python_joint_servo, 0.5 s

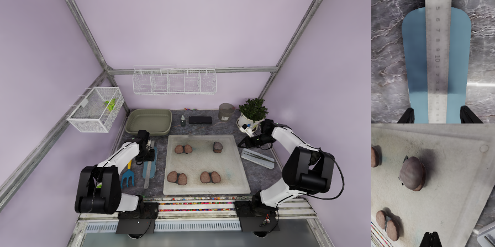R joints -15 97 70 -63 -37 -27, 318 -286 116, 16 57 -81, 24 -82 -53, 0. L joints -3 85 50 -47 -2 -5, 269 293 54, 14 1 -99, 4 -100 -1, 48. Camera -52 57 795, 63 0 -77, -1 -100 -1
right.servo_j([-0.261, 1.699, 1.227, -1.103, -0.640, -0.469])
right.gripper.move(0.000)
left.servo_j([-0.047, 1.486, 0.871, -0.813, -0.028, -0.089])
left.gripper.move(0.048)

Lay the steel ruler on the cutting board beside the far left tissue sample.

left.servo_j([-0.039, 1.527, 0.803, -0.728, -0.017, -0.073])
